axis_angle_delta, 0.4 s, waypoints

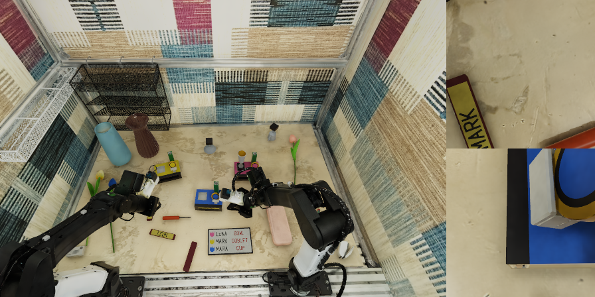R 265 -90 29, 7 69 -72, 99 -10 0, 0. L 267 203 81, 39 -22 -90, -34 -94 8, 41. Camera -116 -60 887, 62 -1 -78, -3 -100 -1

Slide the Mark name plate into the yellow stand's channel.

right position: 0.0 0.0 0.0
left position: -1.0 2.2 -2.3; rotation: 0.29 0.36 0.89 13.7; gripper: 4.2
